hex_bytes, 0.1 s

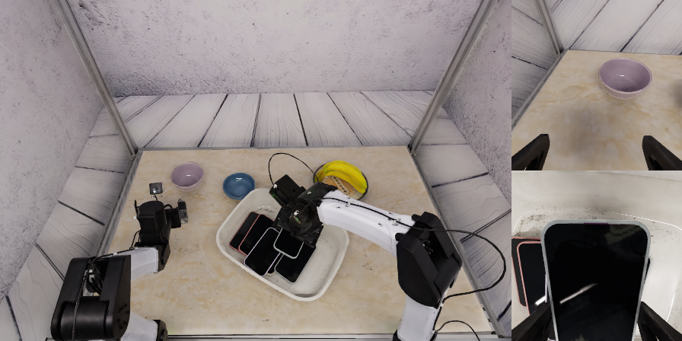R 95 779 449, -5 96 27, 87 17 -46, 75. L -304 765 544, -17 38 91, 99 5 16, 87. Camera 885, -2 75 66, 100 2 0

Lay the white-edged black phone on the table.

8878717D37E780482C4F0800800800800800800000
